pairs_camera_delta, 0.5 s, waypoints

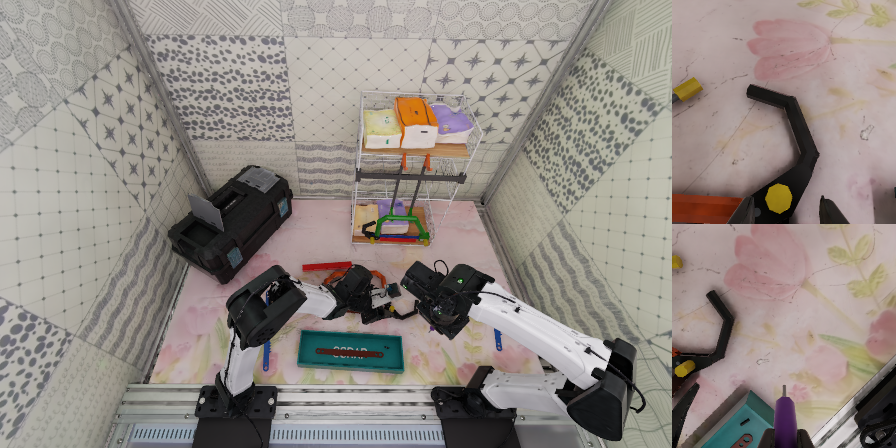R 261 247 738, 19 48 85, 63 60 -48, 13. L 160 261 887, 80 32 50, 9 77 -64, 38. Camera 894, 1 -63 -78

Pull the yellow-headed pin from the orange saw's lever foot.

R: position x=+0 y=+0 z=+0 grip=-13 | L: position x=+9 y=+5 z=+13 rotation rx=+0.6 ry=+0.1 rz=-0.6 grip=+1
